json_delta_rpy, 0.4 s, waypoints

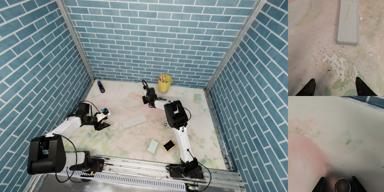R 559 -31 14, 68 35 -65, 47 -88 0, 40. L 260 227 89, 34 -61 -71, -86 -51 2, 60. Camera -122 -42 861, 64 2 -77, 5 -100 2

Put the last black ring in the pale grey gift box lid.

{"right": {"position": {"x": 4.4, "y": 1.8, "z": 15.1}, "rotation": {"roll": 1.0, "pitch": -1.7, "yaw": -0.1}}, "left": {"position": {"x": 0.0, "y": 0.0, "z": 0.1}, "grip": 0.64}}
